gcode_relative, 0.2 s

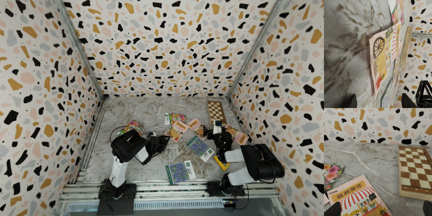R 358 -287 120, 97 4 -23, 5 -100 3, 95. L 305 13 32, 63 -66 -41, 30 -28 91, 50. Camera -132 77 902, 64 -3 -76, -3 -100 2

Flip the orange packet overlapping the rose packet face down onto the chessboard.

T2 G91 G1 X1.4 Y-1.9 Z-2.8 A0.0 B0.0 C0.0 S49.5
